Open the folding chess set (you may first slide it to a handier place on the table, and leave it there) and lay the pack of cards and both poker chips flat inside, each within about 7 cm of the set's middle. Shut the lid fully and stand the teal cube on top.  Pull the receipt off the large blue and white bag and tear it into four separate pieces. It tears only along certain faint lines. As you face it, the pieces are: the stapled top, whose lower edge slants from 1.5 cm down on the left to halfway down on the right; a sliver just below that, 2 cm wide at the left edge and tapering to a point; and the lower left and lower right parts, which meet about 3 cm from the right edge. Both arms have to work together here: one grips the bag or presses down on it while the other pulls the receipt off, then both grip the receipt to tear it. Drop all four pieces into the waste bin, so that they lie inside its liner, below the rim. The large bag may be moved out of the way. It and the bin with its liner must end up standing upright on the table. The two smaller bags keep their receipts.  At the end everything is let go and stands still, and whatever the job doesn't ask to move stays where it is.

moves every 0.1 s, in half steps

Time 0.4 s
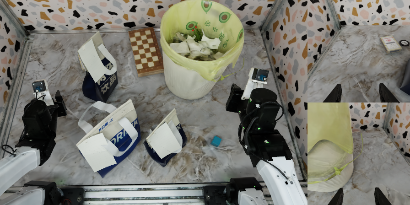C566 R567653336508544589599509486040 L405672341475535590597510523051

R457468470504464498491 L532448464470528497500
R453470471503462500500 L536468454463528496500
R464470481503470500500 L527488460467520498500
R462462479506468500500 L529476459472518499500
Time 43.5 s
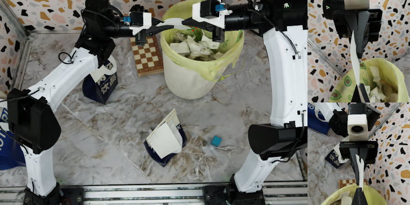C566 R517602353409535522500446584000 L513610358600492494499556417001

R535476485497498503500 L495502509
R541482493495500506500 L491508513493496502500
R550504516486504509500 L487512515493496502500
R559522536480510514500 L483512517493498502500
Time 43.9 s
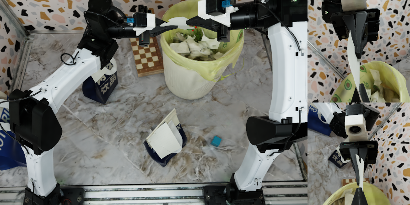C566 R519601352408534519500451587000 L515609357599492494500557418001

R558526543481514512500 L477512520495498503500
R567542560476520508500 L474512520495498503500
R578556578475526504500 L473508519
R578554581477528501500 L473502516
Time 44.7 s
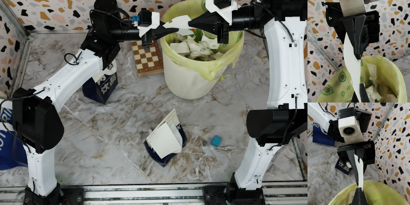C566 R522607357404526513505471596001 L516616360600496498501545411001

R599558591487536491500 L467468498522504493500
R597552587489536488500 L466460493525504493500
R604558593489538488500 L466458493526506491500
R603558592489538488500 L465458491526506491500
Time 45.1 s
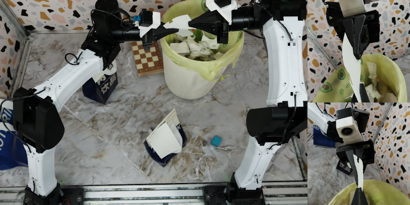C566 R522608359404525513506475597001 L516617361600496500501543410001

R603556589491536486500 L465456491526506491500
R603556589492536485500 L465456488529506491500
R603556586494536486500 L465456488529508491500
R607562590489538485500 L465456485529510491500
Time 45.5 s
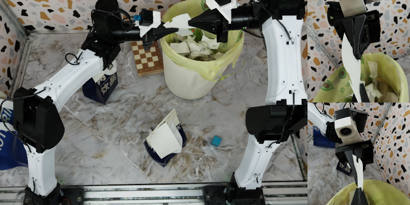C566 R522609360404524512506476597001 L516617361600497501503542409001

R608560589489538485500 L466454483529510491500
R607558587492538485500 L466452483529510491500
R607558585493538483500 L465452482532510491500
R607558585493538483500 L465450482532510491500
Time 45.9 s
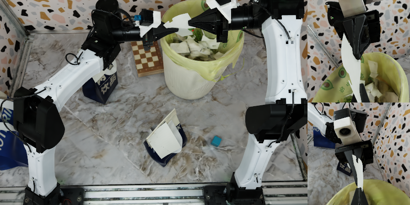C566 R522609360404524512507478597001 L516617362600497502503542409001

R607558585493538483500 L466450481532510491500
R607558585493538483500 L466450481532510491500
R607556585495538482500 L466450481532510491500
R607556585495538482499 L465450482532510491500
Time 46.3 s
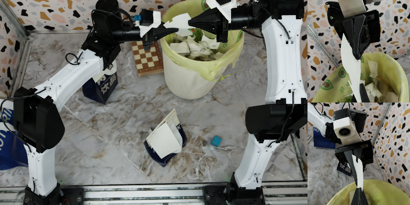C566 R522609360404524512507478597001 L516617362600497502503542409001

R607556585496538483499 L465450482532510491500
R607558585496538483499 L466450481532510491500
R607558585496538483499 L466450481532510491500
R607554582498538482499 L465448479532512491500
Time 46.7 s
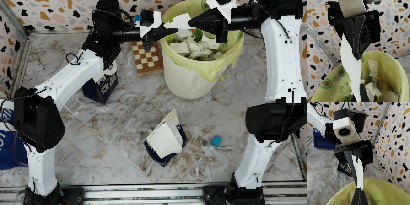C566 R522610361403523512507480598001 L516618362600497502503541409001

R610556587495538482499 L465444479533512490500
R610556584496538480499 L465444479533512490500
R610556584496538480499 L466444478533512490500
R610556584496538480499 L465444476533512490500
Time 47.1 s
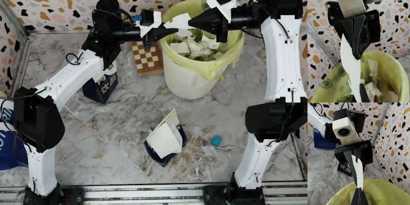C566 R522610361403523512507480598001 L516618362600497502503541409001

R610556584496538480499 L465444476533512490500
R610556584496538480499 L465444476533512490500
R610556584496538480499 L465444476533512490500
R610556584498538482499 L465444476533512490500
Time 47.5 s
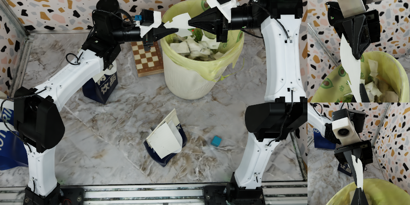C566 R522610361403523512507481598001 L516618362600497503503541409001

R610556584498538482499 L465444476533512490500
R610556584498538482499 L465444476533512490500
R608556583499538480499 L465444476533512490500
R608556583499538480499 L465444476533512490500
R608556583499538480499 L465444476533512490500
R608556583499538480499 L465444476533512490500
R500500500500500500499 L465444476533512490500
L465444476533512490500
R509502505 L466444478533512490500
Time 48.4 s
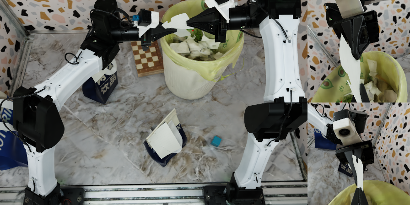C566 R521609360403523510506480598001 L515618362600497500501542409001

R518506510 L473446479532510491500
R523508513499508499500 L480448480528506490500
R525508514497508497500 L482450484524504492500
R528512517497510497500 L486454485518502492500
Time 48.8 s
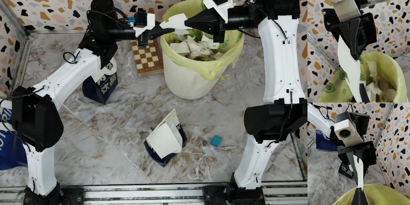C566 R519608359403522509504479598001 L513617361600495496499549413001

R530514521496510496500 L487458488514500494500
R530516521496510496500 L488460489512500495500
R531518522494510495500 L488460489511500494500
R531518522494510495500 L490460491511500494500
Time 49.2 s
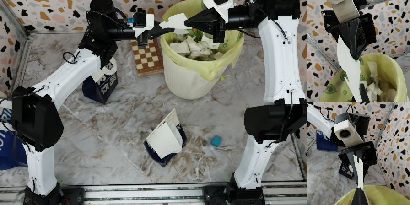C566 R519607359403522509504479598001 L513616360600495496499551414001

R530518524494510495500 L490462491510498495500
R530524527494510495500 L490466493507498495500
R531526528494510495500 L490470496505498497500
R531528531494510495500 L490470496
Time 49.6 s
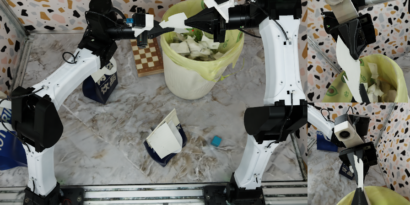C566 R519606358403522509504479598001 L513615360600494495499552415000

R531528531494510495500 L490470496
R531528531494510495500 L490470496
R531528531494510495500 L490470496
R531528531496510496500 L491472498
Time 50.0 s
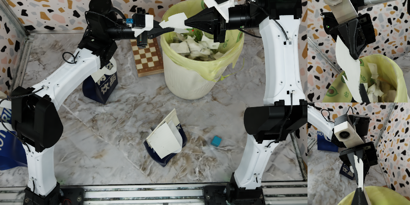C566 R519606358403522509504479598001 L513615360600494494498553415000

R525522523509510490500 L491472498
R519514514525510484500 L491472498
R513502506538512478500 L491472498
R510494501547512472500 L493472496
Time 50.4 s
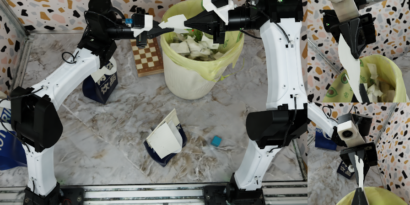C566 R518605356403523511503469595000 L513614359600494493498554416000

R506490500551512470500 L493474499
R504494501549510472500 L496484504
R509508511533510478500 L500500508497496500500
R512518519519510485500 L506506508
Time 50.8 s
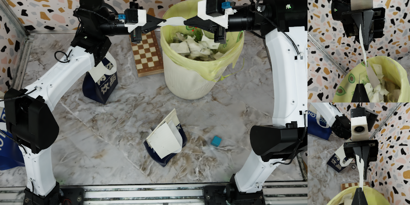C566 R518602353407530520502450587000 L509609361600492497503557418000

R510518525511506491500 L519512493493504502500
R508512518508502494500 L525520487492506503500
R505500512511500497500 L522524490490506505500
R505498510510500498500 L517524493490504505500
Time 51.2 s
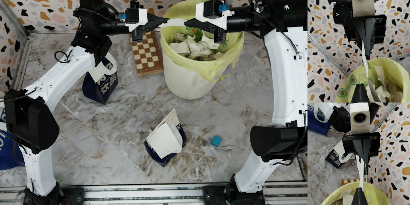C566 R519604354408533522502449586000 L510608360600491497503558418000

R503498511507500498500 L510524498490504505500
R502498510 L510522498492504503500
R500498508 L508522497492504503500
R500500506 L507522498495504503500
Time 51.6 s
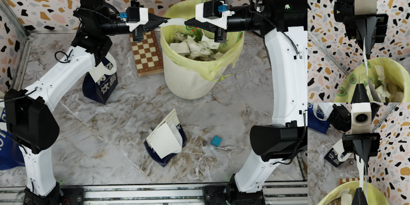C566 R519604355409534523502447585000 L510608361600491499504556417000

R500500506 L507522495495504503500
R499500504 L505520497495504503500
R499500504 L505520497495504503500
R499498504 L505518497497504503500
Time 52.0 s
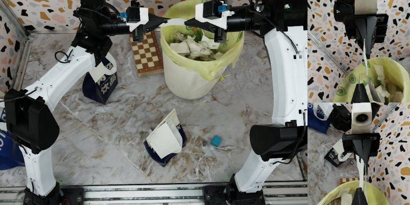C566 R519604355409534523501447585000 L510609361600492499504555417001

R499498504 L505518497
R499496504 L505516497
R500496503 L507514495
R500494503 L505512497
R500494503 L505512497
R496488486503498503500 L505512497
R495482469502494504500 L504512496
R500474457502494504500 L484506497
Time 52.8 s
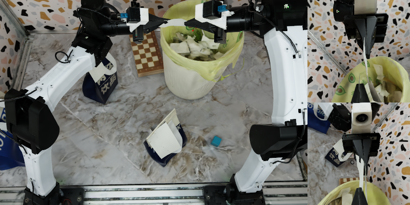C566 R519605355409534522501448585000 L510609361600492499503555416001

R506466449502492504500 L464500495
R515456447502492504500 L443490495
R524444449503494505500 L425474497
R531484480486500506500 L433448500507496495500
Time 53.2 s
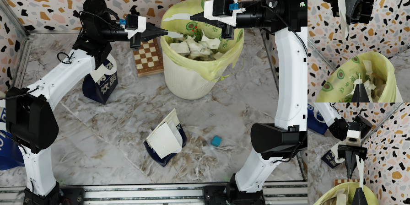C566 R522595351408530524501439579000 L508617359600496492495548413001

R533542511462506506500 L441428506512490492500
R522564520456506504500 L455422503516488491500
R526570528452510506500 L465428503516488491500
R527564530451512507500 L466432508516486491500
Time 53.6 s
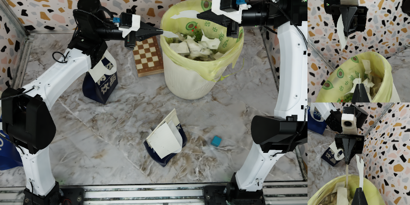C566 R527601357408530525506447585000 L505616358599496490493548413001

R521550516456510507500 L467434510516486491500
R526554528456512507500 L469438507515486492500
R527556532457512510500 L478454507512488492500
R521546521462510509500 L491474508507492495500
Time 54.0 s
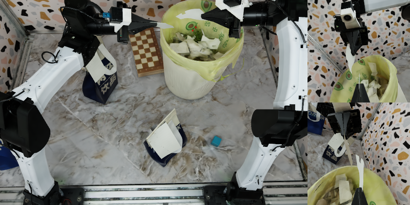C566 R531607364409531527513459590000 L501608358600493494499554416001

R524546521462510509500 L500496508
R521544519462510509500 L505508510
R520546520462510509500 L503508508
R513538512466508508500 L503510505
